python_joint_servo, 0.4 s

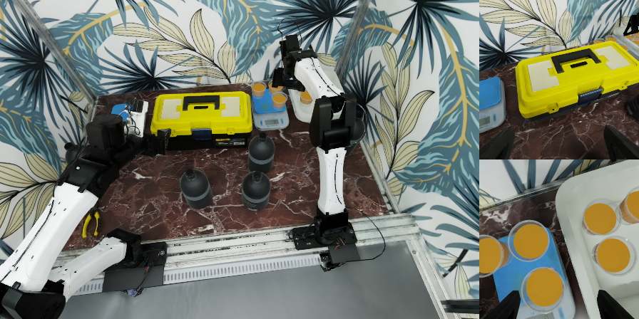R joints 5 127 120 -52 10 20, 555 -280 149, 50 -12 -86, -29 -96 -3, 73. L joints -24 50 52 -29 -1 0, 289 184 279, 82 -33 -47, -38 -93 0, 86. Camera -181 -28 852, 51 -4 -86, -10 -99 -2
right.servo_j([0.084, 2.217, 2.093, -0.908, 0.178, 0.347])
right.gripper.move(0.073)
left.servo_j([-0.416, 0.875, 0.909, -0.501, -0.024, -0.007])
left.gripper.move(0.086)

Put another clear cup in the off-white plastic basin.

right.servo_j([0.148, 2.318, 2.266, -1.092, 0.307, 0.616])
